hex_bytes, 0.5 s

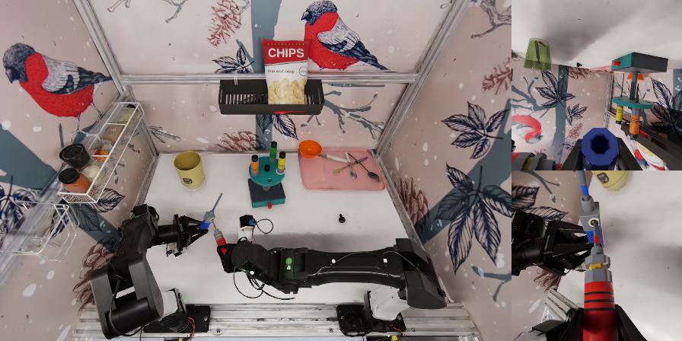R -93 679 275, -68 52 51, 71 64 30, 26. L -179 731 370, 86 36 36, -42 9 90, 26. Camera 885, 0 76 65, 100 0 0

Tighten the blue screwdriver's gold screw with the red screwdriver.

7F68037FAA98825B47FFF8038017FE8017F9803FFF
